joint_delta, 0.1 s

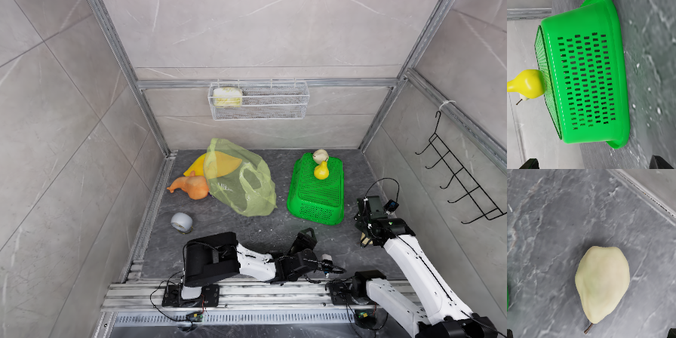R joints 4 51 39 -56 31 46, 197 -377 140, 37 -49 -79, -75 -66 5, 90. L joints -82 108 51 26 -44 69, 179 -132 105, 77 -52 -37, -30 22 -93, 68. Camera -123 76 883, 64 0 -77, -1 -100 0

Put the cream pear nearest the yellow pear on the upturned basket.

R477459441551477477499 L500500500500500500501
